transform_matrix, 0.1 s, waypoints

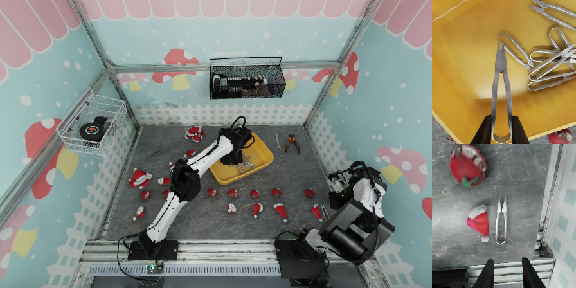R 154 -478 107, 5 -10 -99, 1 -100 10, 28. L 369 -29 115, 17 0 -99, 0 -100 0, 20. Camera -121 42 884, 63 0 -78, -1 -100 0
right matrix: 0.999 0.009 0.054 0.154 0.014 -0.995 -0.099 -0.478 0.053 0.099 -0.994 0.107; gripper: 0.028
left matrix: 0.986 0.003 0.168 0.369 0.003 -1.000 0.002 -0.029 0.168 -0.001 -0.986 0.115; gripper: 0.020

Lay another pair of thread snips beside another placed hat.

right matrix: 0.998 0.014 0.056 0.154 0.020 -0.995 -0.102 -0.478 0.054 0.103 -0.993 0.107; gripper: 0.029
left matrix: 0.984 0.019 0.177 0.370 0.019 -1.000 0.004 -0.031 0.177 0.000 -0.984 0.116; gripper: 0.015
